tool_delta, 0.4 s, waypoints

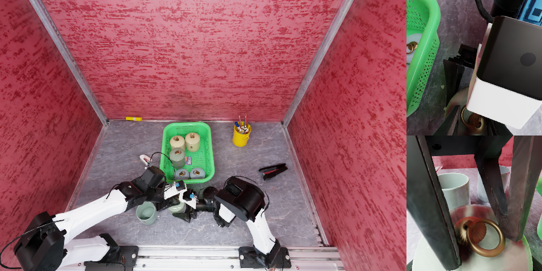R -107 872 293, -97 22 9, 9 1 100, 82. L -109 816 298, 62 77 14, 25 -2 -97, 29. Camera 923, 1 78 62, 100 -1 0

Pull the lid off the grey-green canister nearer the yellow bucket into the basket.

R503500500500501499459 L512496466502503499488
